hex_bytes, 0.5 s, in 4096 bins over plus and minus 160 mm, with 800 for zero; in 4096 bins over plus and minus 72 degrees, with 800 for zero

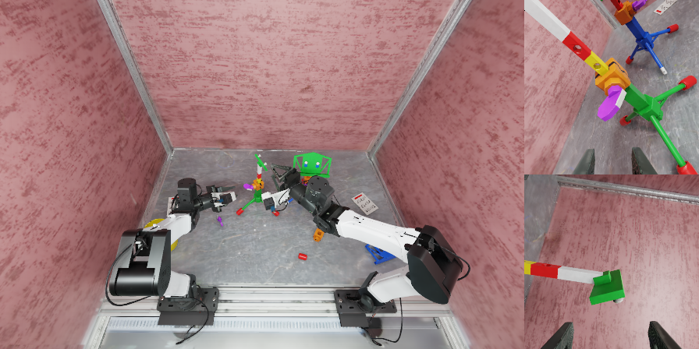R 58 562 467, -67 3 74, -12 -99 -6, 60. L -97 688 468, 81 25 54, 26 66 -70, 30. Camera 863, 2 78 63, 100 -3 0

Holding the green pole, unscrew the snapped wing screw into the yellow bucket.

7FD7F48027FD7FB8025717C983A87085B860A10AA6
